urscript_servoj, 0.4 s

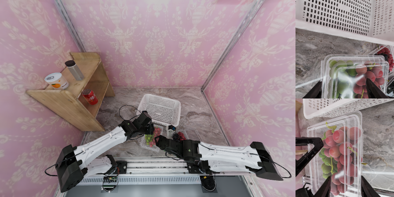R joints 77 71 47 -28 23 90, 135 -8 135, 50 45 -74, -19 -78 -60, 48. L joints -49 75 55 -38 2 -43, 210 57 141, 34 -42 -84, -19 -91 37, 69. Camera -53 66 798, 63 0 -77, 0 -100 0
servoj([1.3485, 1.2453, 0.8187, -0.4969, 0.3984, 1.5783]) # right
rq_move(127) # right
servoj([-0.8565, 1.3056, 0.9526, -0.6648, 0.0262, -0.7457]) # left
rq_move(70) # left

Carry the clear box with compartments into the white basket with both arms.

servoj([1.3355, 1.2344, 1.0334, -0.6885, 0.3887, 1.5605]) # right
rq_move(131) # right
servoj([-0.8774, 1.2941, 1.1668, -0.8810, 0.0870, -0.7604]) # left
rq_move(73) # left
